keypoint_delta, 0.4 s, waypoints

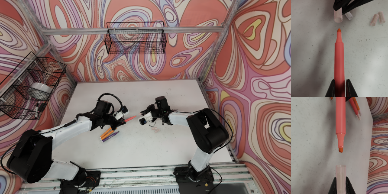R -24 712 438, -77 54 34, -31 -78 54, 14. L -146 708 374, 58 75 32, 50 -1 -87, 14. Camera 792, -1 78 63, 100 1 0

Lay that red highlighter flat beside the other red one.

R487500493496490508504511494 L500500500493500512507500488
